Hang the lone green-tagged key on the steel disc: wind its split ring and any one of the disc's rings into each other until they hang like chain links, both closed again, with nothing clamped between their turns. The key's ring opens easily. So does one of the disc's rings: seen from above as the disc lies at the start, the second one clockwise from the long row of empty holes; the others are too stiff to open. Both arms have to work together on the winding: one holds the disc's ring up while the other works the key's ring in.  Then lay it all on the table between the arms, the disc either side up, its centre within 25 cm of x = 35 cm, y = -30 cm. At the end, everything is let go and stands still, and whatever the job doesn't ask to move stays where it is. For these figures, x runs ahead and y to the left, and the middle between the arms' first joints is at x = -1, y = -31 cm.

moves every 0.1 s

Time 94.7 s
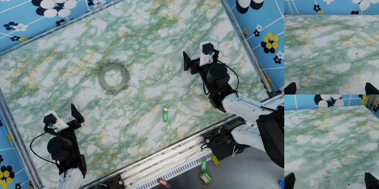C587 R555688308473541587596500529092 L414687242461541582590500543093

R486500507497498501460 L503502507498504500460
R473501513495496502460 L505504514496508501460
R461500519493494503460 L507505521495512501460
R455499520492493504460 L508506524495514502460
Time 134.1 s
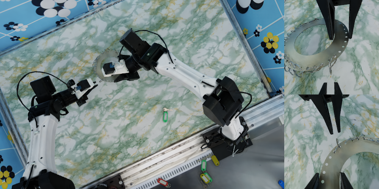C587 R469681274429560463461511591027 L451682269570554546549509414009

R500493499 L502490501
R499495500 L501493500
R500498500 L501496500
L501499500
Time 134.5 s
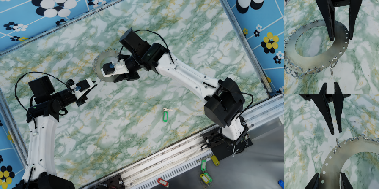C587 R469680274429560463461510591027 L451680269570554546549511413009

L501499500
hold
hold
hold
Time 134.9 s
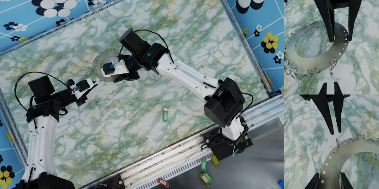C587 R469680274429560463461510591027 L451680269571553546548511413009

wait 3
L502504501
L504506501
L504506501
L505508502
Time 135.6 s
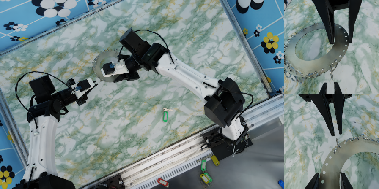C587 R469679274429560463461510591027 L452679270571553547548513413009

L505510502
L506512503
L507514503
L505515501497498499500
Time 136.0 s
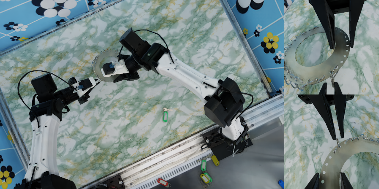C587 R469679274429559463461510591027 L454679271571552547547514413009

L502515499496498500500
L500516498496498500500
L499515498496498500500
L499515498496498500500
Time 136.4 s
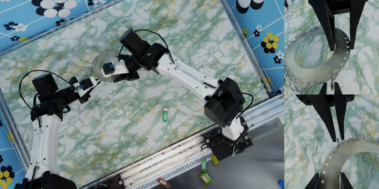C587 R469679274429559463461510591027 L454679271571552547547514413009

L500515497496498500500
L499514498496498500500
L499511499497499500500
L499508500
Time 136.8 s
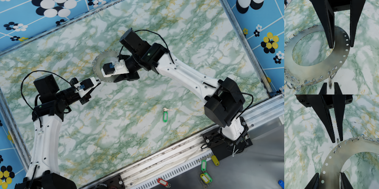C587 R469680274429560463461510591027 L454681271571552547549512413009

L499507500
L500506500
L500504500
hold
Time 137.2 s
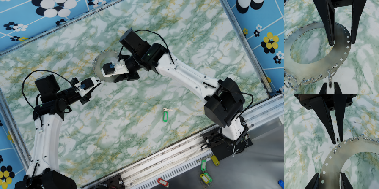C587 R469680274429560463461510591027 L454683271571553547549511413009

hold
hold
hold
L500500500500500500491
L500500500500500500491
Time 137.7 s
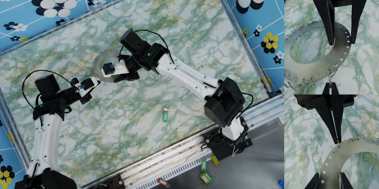C587 R469680274429560463461510591027 L454683271571553547549511413002

hold
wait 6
R500500500498500503490 L500498500503501496499
R500499501496499506490 L500496499505501492499
R499499500495498509490 L500494499507502487499
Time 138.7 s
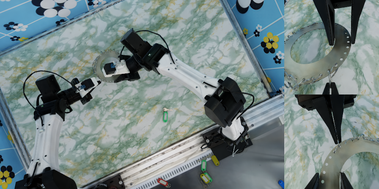C587 R470680274428558461460511591027 L455683271572551547549511413002

R497497499494498511490 L501490499509503484499
R495495500495498512490 L499487500510503483499
R495494500495497512490 L499485500511503482499
R495493500495497512490 L499483500512503482499
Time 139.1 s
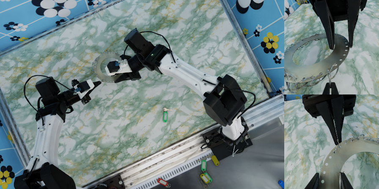C587 R470680274424549458458513590027 L455682271579537549549510413002

R495493500494497513490 L500482500512504482499
R495495500494497513490 L500483500511504483499
R495496500494497513490 L500483500511504483499
R495496500496498510490 L500485500509503487499
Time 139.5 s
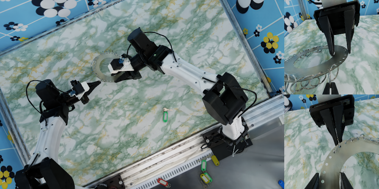C587 R470679274420538454456514589027 L455680271584520550549510414002

R495497500498498507490 L499487500507503492499
R495498501499499505490 L498489500505502496499
R496499501500499504490 L498490499504502497499
R496501501 L499493498502502498499
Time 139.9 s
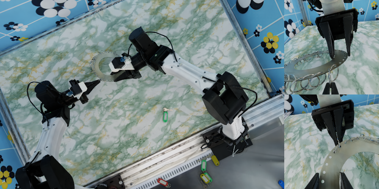C587 R469678274418534454455513589027 L455678272585514551549511414002

R497503500 L499495497502502498499
R497504500 L500497497
R497505500 L500498498
R498506500
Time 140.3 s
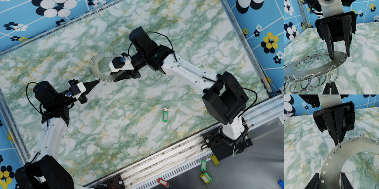C587 R469677274418532453454512588027 L455677271586513550549512413002

R498507500 L500501498
R499508501 L501502498
R499508501 L501502499
R500507501 L501501499
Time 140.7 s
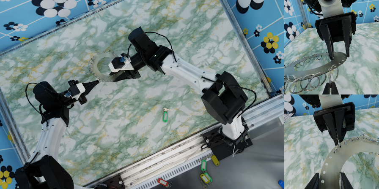C587 R469677274418532453454512588027 L455677271586512550549512413002

R500506502
R500505501
R500504502
R500503501
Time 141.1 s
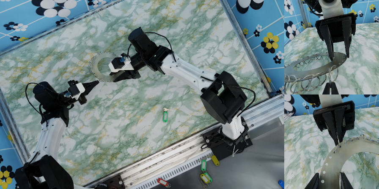C587 R469678274418532452454512588027 L454678271586513550549511413002

R500502501
hold
hold
hold
hold
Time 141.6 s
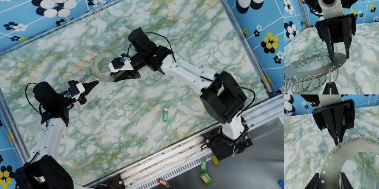C587 R469679274418533453454513588027 L454678271586513550549511413002

hold
hold
hold
R500498501 L501499501500500500514
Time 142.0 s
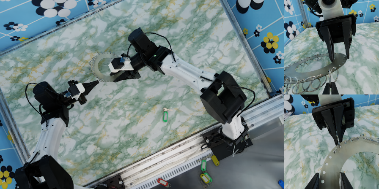C587 R469679274418533453455513588027 L454677271586512550549511413003

R500498501 L501499501500500500508
R500498501 L500499501500500500505
R501497499
R501497499 L499500502
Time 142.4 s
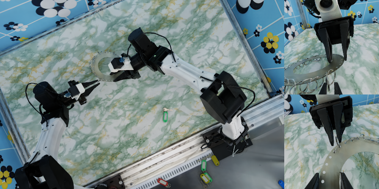C587 R469679275418534454456513589027 L455677270586512549548511413009

R501497499 L499501502
R501497499 L499500502
R501497499 L499500502
R500497498 L499501502
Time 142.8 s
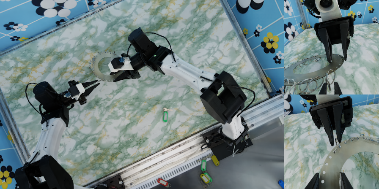C587 R469679275418534454456512589027 L455677270586512549548511413009

R500497498 L495500500
R500497498 L492499498
R500498499 L489499497
L491498497
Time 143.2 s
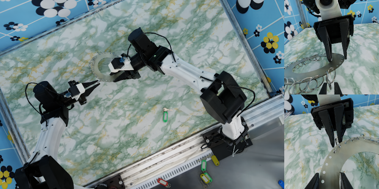C587 R469679274418533453455513588027 L455677270587512549548510413009

R500499500502500496490 L492500497498498506500
R500500500504501493490 L493502497495498511500
R501500501506502489490 L494502498492497516500
R501503501508502487490 L496503496491497519500
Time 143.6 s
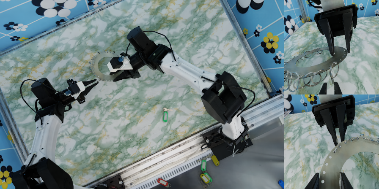C587 R469678275420538454456514589027 L453679271584522550548511413009

R502505499509502485490 L498505493489497520500
R502505498510502484490 L498503492489497520500
R503507497510503484490 L500501493490497520500
R504507498510503483490 L500499494490497521500
